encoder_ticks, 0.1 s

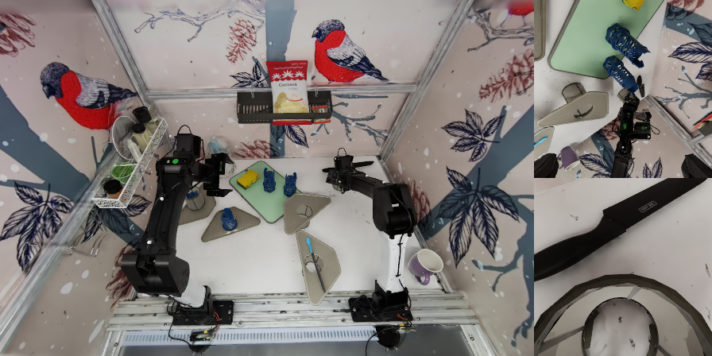R joints 8 124 87 -13 21 24, 549 -295 52, 62 -29 -73, -41 -91 1, 88. L joints -2 87 98 -65 32 -87, 365 205 309, 47 -54 -70, 80 -6 59, 88. Camera -131 70 880, 65 1 -76, -1 -100 -2
2139,3464,3043,1899,2286,2317,88,2029,3040,3162,1307,2414,1058,88

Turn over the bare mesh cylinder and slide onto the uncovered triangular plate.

2136,3479,3063,1910,2293,2319,88,1986,3063,3177,1299,2417,921,89
